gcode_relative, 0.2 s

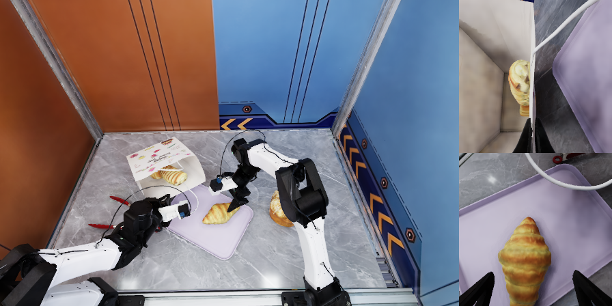R 323 -35 80, -30 57 -76, 86 51 4, 86. L 312 158 118, 90 -24 -36, -41 -21 -89, 2. Camera -141 -59 863, 66 0 -75, -2 -100 -1

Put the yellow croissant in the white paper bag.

T1 G91 G1 X-0.8 Y0.1 Z0.1 A0.2 B0.3 C0.0 S86.1
T2 G91 G1 X0.0 Y0.0 Z0.0 A0.0 B0.0 C0.0 S0.0
